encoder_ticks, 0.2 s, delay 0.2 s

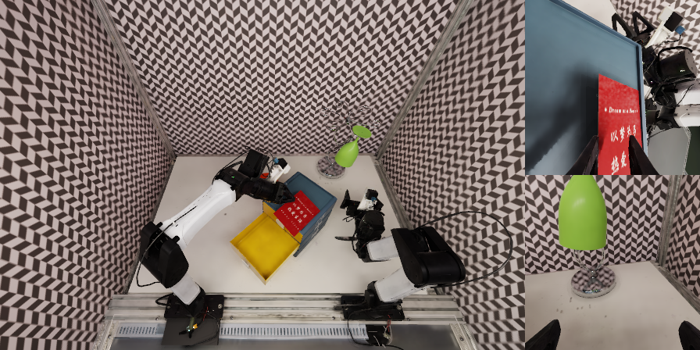R joints 4 90 13 74 14 3, 375 -323 155, 98 -18 -6, -19 -98 -3, 93. L joints -36 94 88 -44 38 -18, 285 -23 269, 5 -80 -60, -54 -52 66, 24. Camera -113 55 889, 63 2 -78, 1 -100 -2
2092,3077,2201,2893,2211,2077,93,1640,3116,3051,1551,2481,1841,24

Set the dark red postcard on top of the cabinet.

2092,3077,2201,2893,2211,2077,93,1679,3150,3094,1497,2489,1905,25
